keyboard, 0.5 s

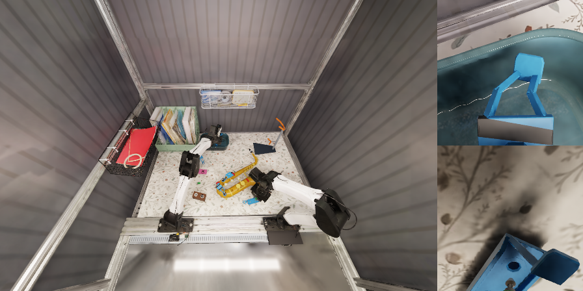R 231 840 262, -9 99 -7, 69 1 -73, 12. L -9 817 740, 25 71 66, 93 1 -36, 31. Camera 897, -1 77 63, 100 1 0

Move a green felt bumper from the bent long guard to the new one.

R> f9 s2 x12 L> x31
